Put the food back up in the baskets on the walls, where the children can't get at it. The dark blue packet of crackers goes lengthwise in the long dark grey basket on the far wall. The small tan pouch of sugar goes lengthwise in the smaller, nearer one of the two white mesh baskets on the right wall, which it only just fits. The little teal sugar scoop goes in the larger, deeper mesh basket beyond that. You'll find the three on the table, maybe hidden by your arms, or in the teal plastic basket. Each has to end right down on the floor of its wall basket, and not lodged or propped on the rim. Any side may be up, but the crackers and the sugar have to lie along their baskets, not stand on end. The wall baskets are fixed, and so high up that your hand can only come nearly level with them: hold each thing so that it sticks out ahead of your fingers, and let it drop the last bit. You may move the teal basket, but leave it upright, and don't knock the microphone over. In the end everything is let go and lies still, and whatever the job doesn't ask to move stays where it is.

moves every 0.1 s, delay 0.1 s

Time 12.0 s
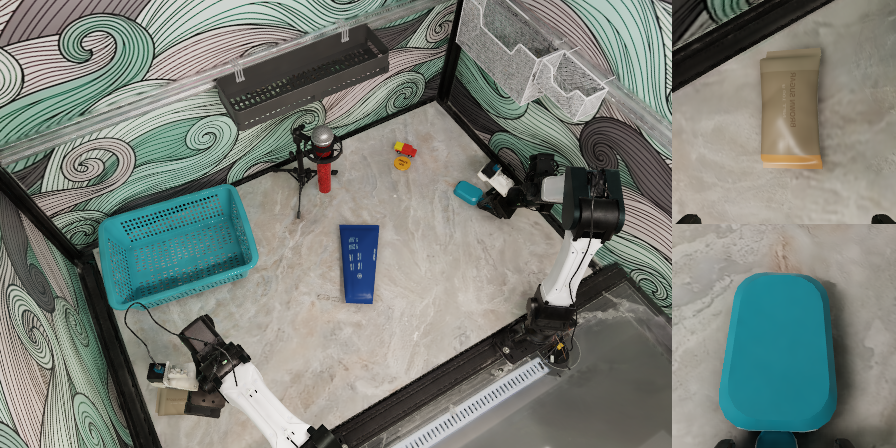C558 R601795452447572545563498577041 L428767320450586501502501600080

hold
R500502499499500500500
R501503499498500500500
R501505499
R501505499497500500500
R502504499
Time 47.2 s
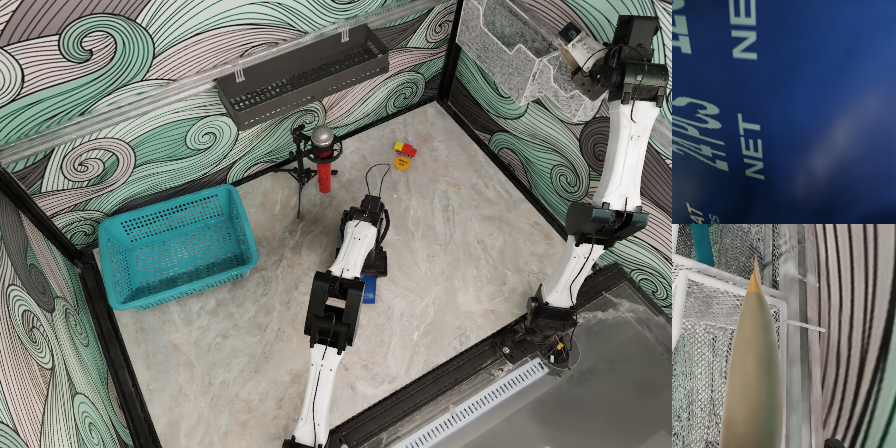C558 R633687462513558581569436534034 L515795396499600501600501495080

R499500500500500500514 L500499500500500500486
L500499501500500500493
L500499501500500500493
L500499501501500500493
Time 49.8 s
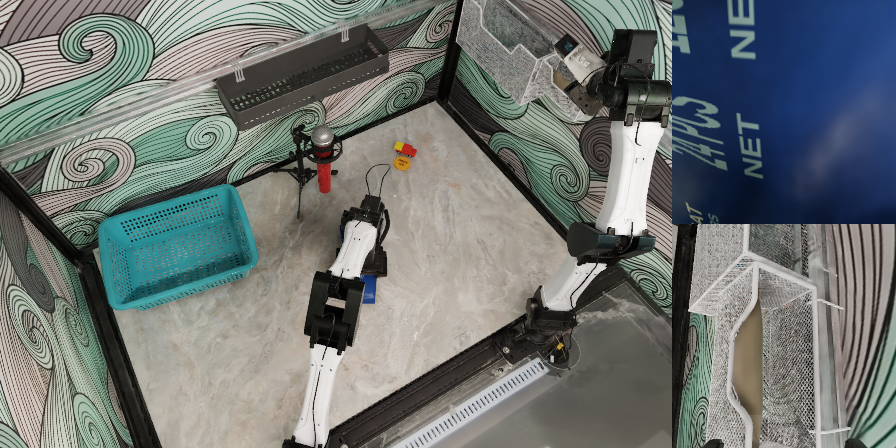C558 R626683449513557581569436534050 L515795396500600502600500495079

R500500497
R500499498
R500498498
R500498499
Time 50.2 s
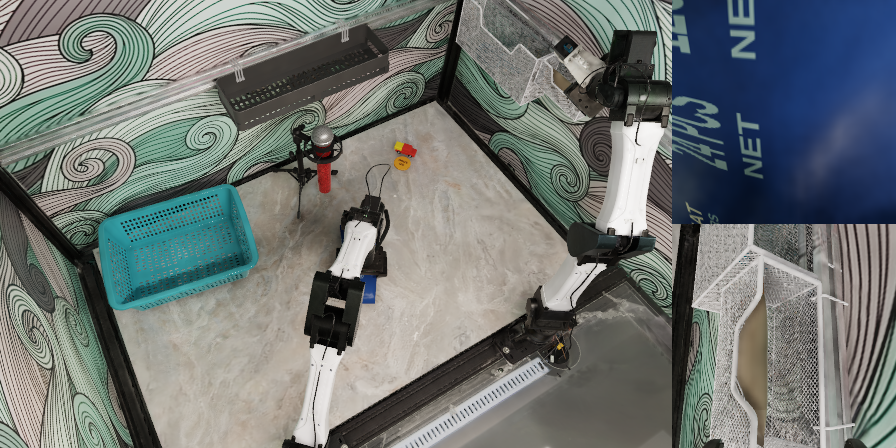C558 R626683448513558580569437535050 L515795396500600502600500495079

hold
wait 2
R493501497500499501506 L500491500
R486503494501498503506 L500483500
R466507485501495509500 L497465499501500499490
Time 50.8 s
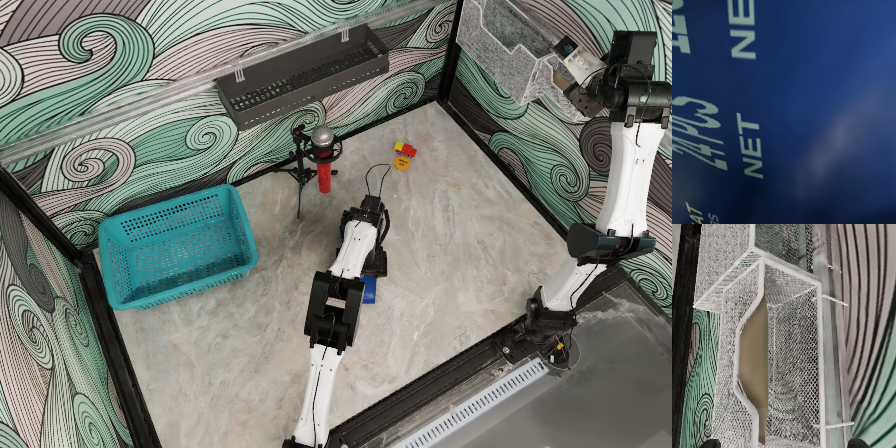C558 R625683447512558580569437535054 L515795396500600501600501495079

R451509478502493513500 L494447497502500498490
R435509473503491518500 L483430495507499496490
R428509472504490521500 L474419492512499493490
R427510473503491523500 L461415489516499490490
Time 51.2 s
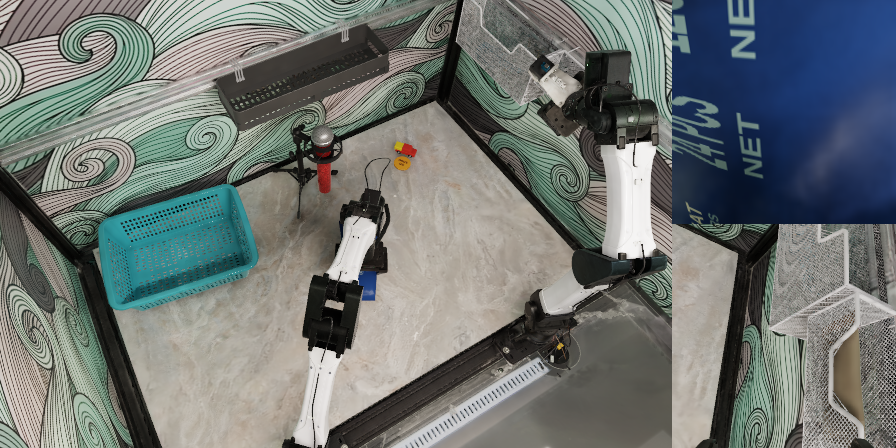C558 R607688438496560580571446544055 L514783394501600503600499496079

R427511475503493525500 L453418487518500489490
R426511477503494525500 L452423492522501487490
R425510477503495526500 L456425497525502485490
R426507478503496527500 L465421507531503482490
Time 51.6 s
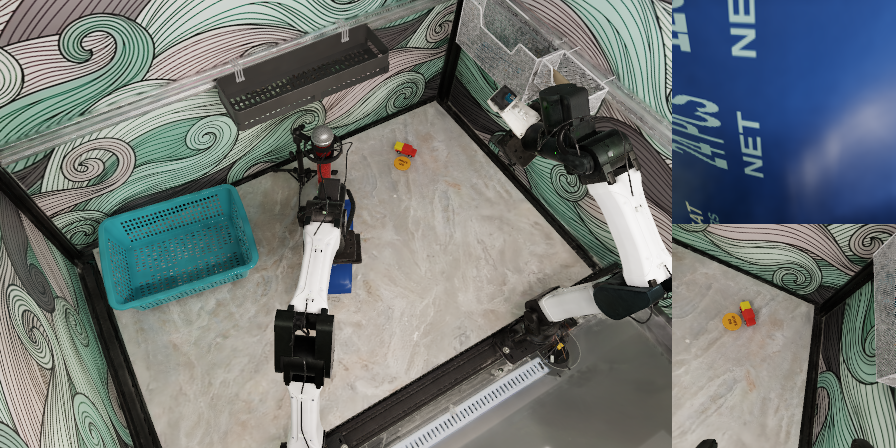C558 R580694425470557577573461557055 L498757389510597521599490500079

R426505479503496527500 L471417514536503480490
R426503480503497528500 L481413525540504479490
R424502479503496529500 L489410532544504478490
R423501479503496530500 L500410542546504477490
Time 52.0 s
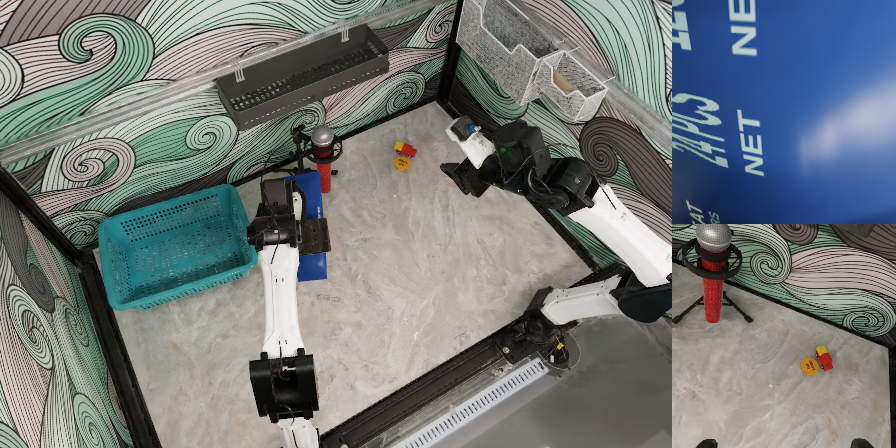C558 R555701413449549571571477567055 L485734390525583550596471499079

R422499478503496530500 L506409548548504476490
R426496480503496529500 L518415555546503477490
R428496482502496528500 L525419559545502479490
R440496487502497524500 L529429555540502482490
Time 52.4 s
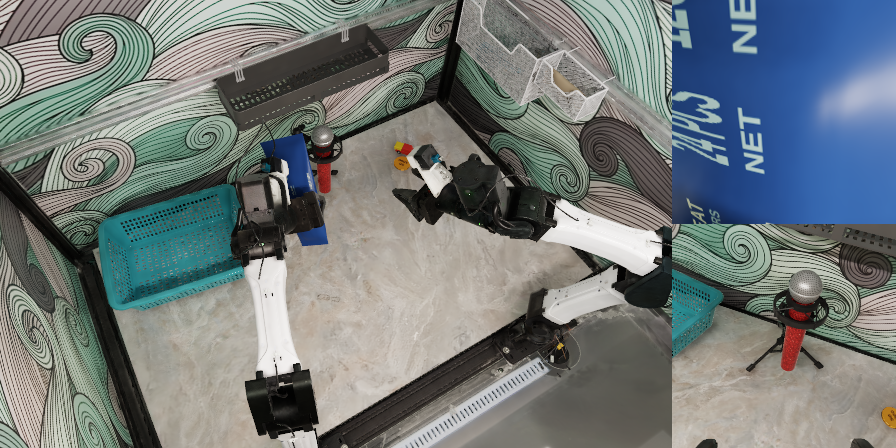C558 R531706403433535565567492574055 L486716401539553575587453488079

R450493489502497522500 L532437551537502485490
R465490494502499518500 L524450541530502489490
R475491497502500514500 L514463533523500493490
R485492500501501510500 L504472523516499496490
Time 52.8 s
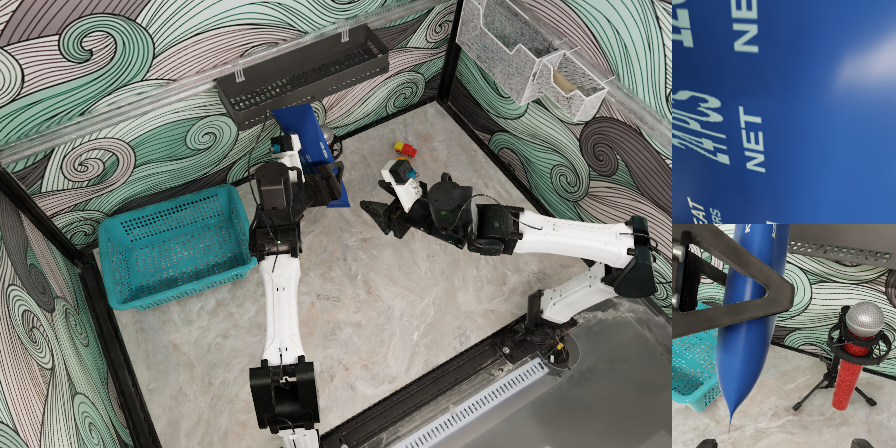C558 R516707398425523561564502577055 L496704413546525585579445474079

R491497502501501506500 L499476515513499498490
R495501503501501503500 L498479511511499500490
R496504503 L498482510510500501490
R496505503 L498484509509500501490
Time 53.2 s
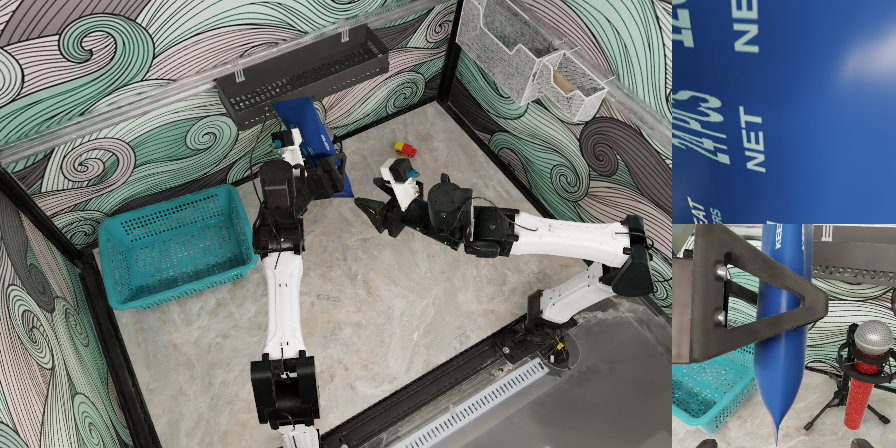C558 R514704398423518562563506577055 L497702416546520587578444472079

R496505503 L498485509509500501490
R496505503 L498486507508500501490
R498505502 L498486505507500501490
R499502502 L499487502506500501490
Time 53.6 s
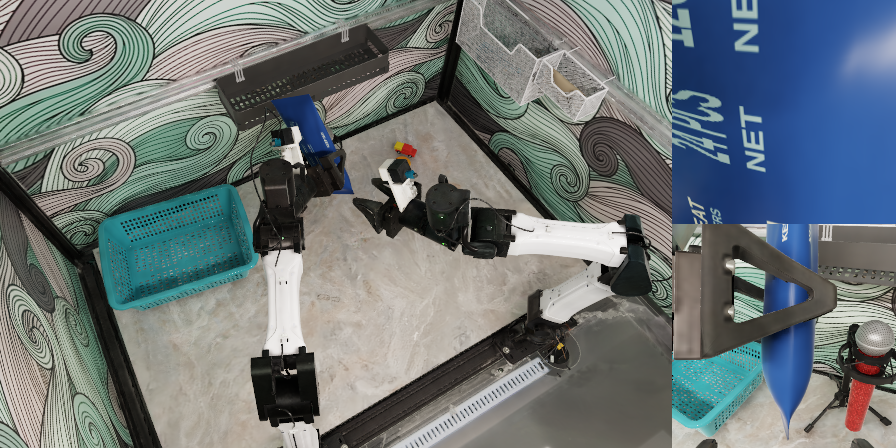C558 R513705398423517562564506577055 L497701417546517587578445470079

L499489501504500501490
L499493500
L499498500
L500502500
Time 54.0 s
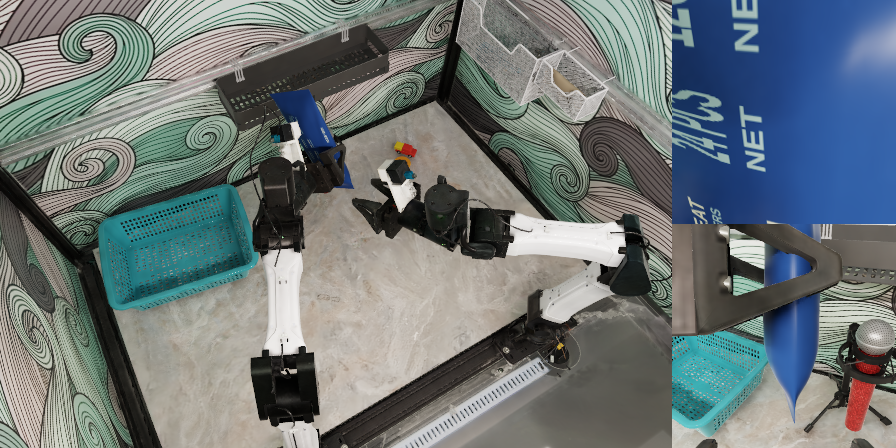C558 R513706398423517562564506577055 L497698418546512588578447467079

L500504500
L500504500
L500504500
L501504500
L500503500
L500503499
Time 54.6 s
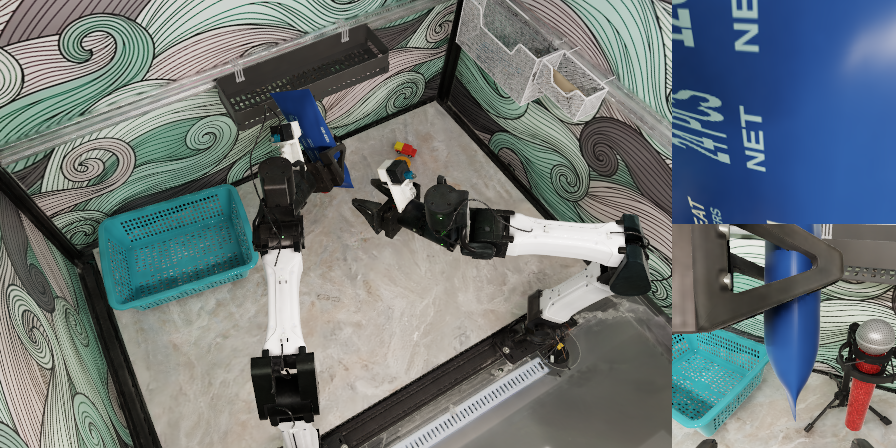C558 R513706398423517562564506577055 L497698418546512588578447467079

L500503499
L501503499
L501502499
hold
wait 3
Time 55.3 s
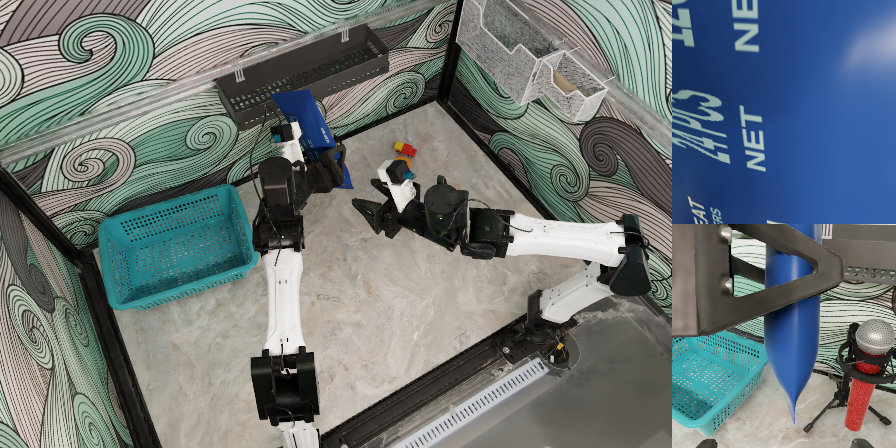C558 R513706398424517562564505577055 L497698418546513588578447467079

hold
R496499504
R492499509
R486500514501500500500
R483499518
R481497517502498502500
R481494513501498503500
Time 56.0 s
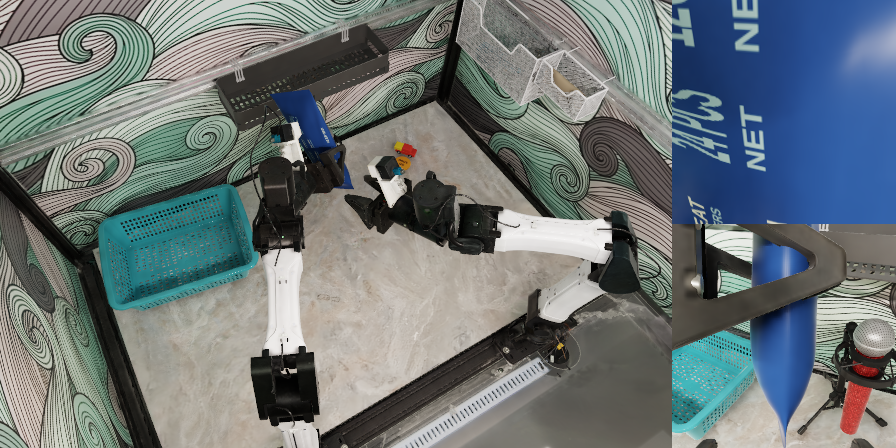C558 R509708403425519563565503576055 L497698418546513588578447467079

R486491508501497504500
R488490506501497504500
R490491506501498504500
R489493506501498503500
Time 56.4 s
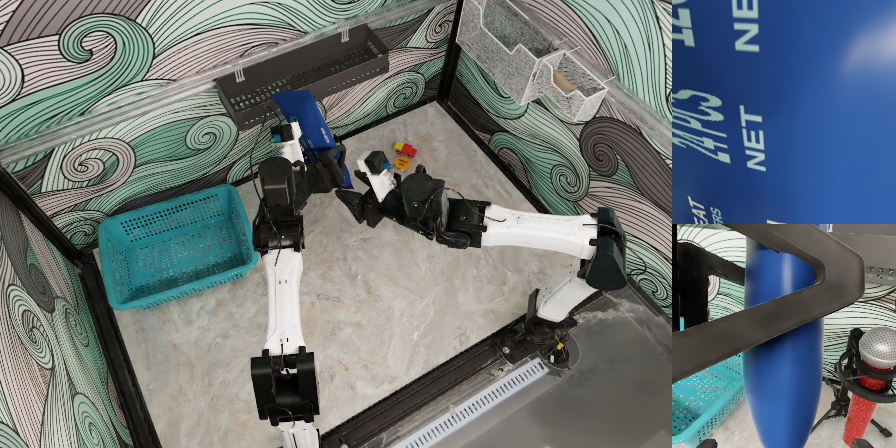C558 R505709406425519563565503576055 L497698418546513588578447467079

R490494505501498503500
R492494504501499503500
R493493504500499503500
R492492505500499503500
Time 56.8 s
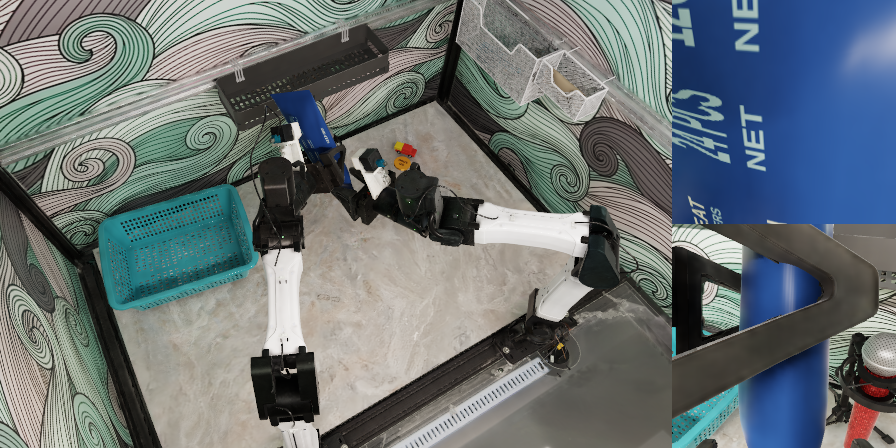C558 R502709408425519563565503576055 L497698418546513588578447467079

R493493505500499503500
R495495503500499503500
R497496501
R498494500500498503500
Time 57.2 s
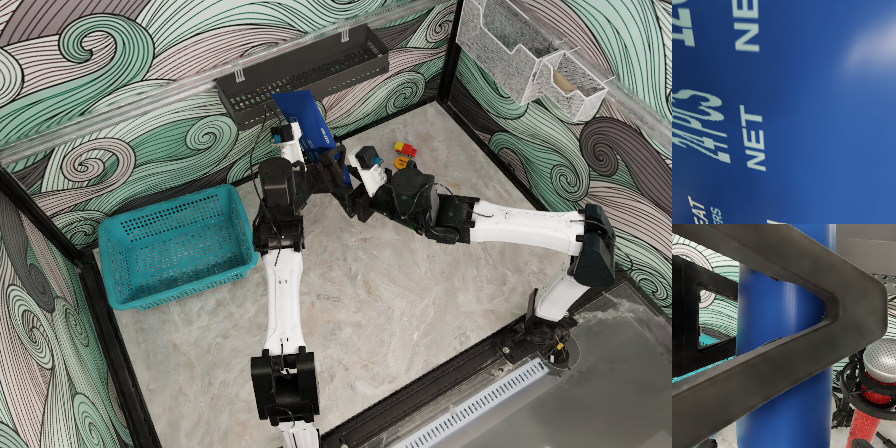C558 R501709409425518563565503576055 L497699418546513588578447467079

R498494500500498503500
R498495500
R499496501
R499497500
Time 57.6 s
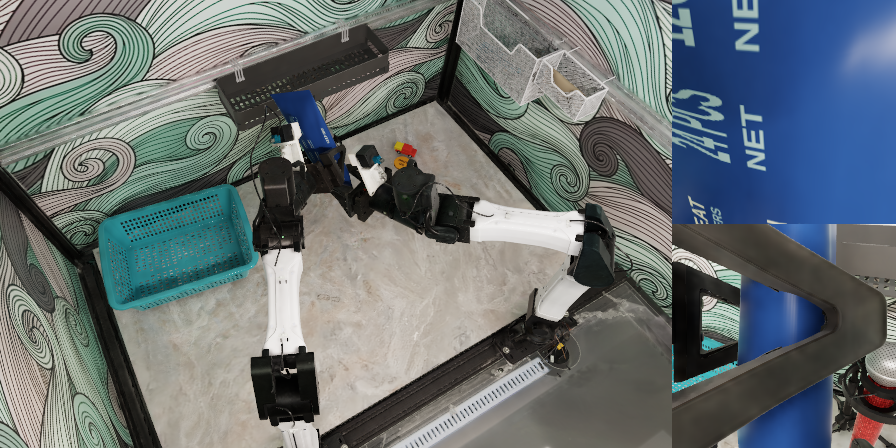C558 R501708410424517563564504577055 L497699418546513588578447467079

hold
hold
hold
hold
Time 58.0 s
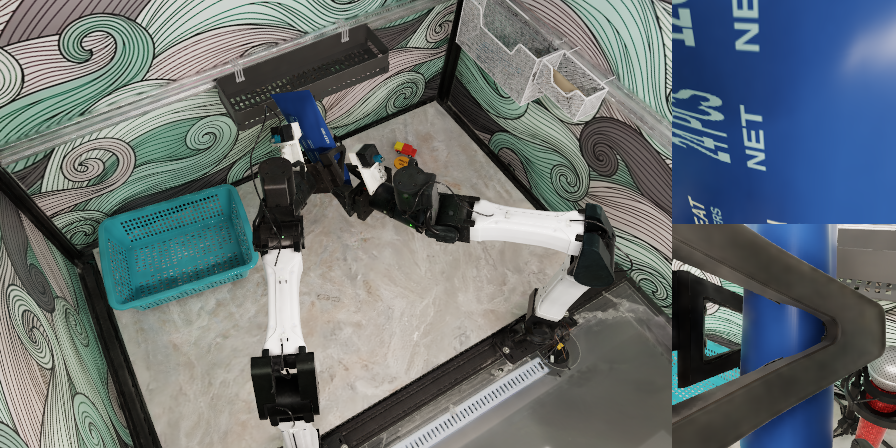C558 R500708410423516562563505577055 L497699418546513588578447467079

R500500500500501499493
R500500500500501499493
R500500500500500499486
R500502499500500499486
R500503500500500499486
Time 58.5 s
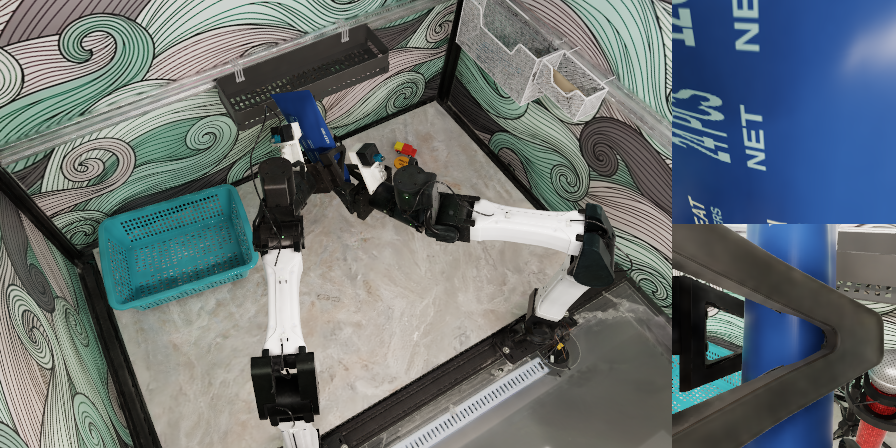C558 R500707410423515562563505577041 L497699418546513588578447467079

R500503500500500499486
R500503500500500499486
R500503500500500499486
R500503500500500499486
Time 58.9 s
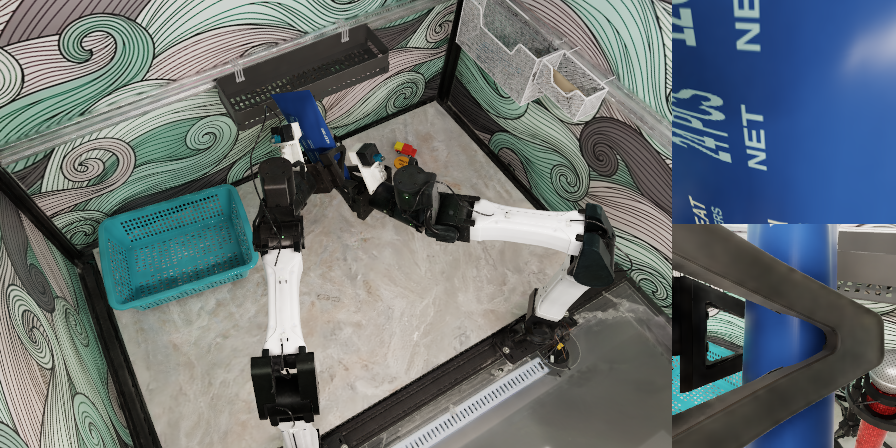C558 R500707410423516562563505577030 L497699418546513588578447467078

R500503500500500499486
R500503500500500499493
R500502500500500499493
R500503500500500499493 L500499500500500500514
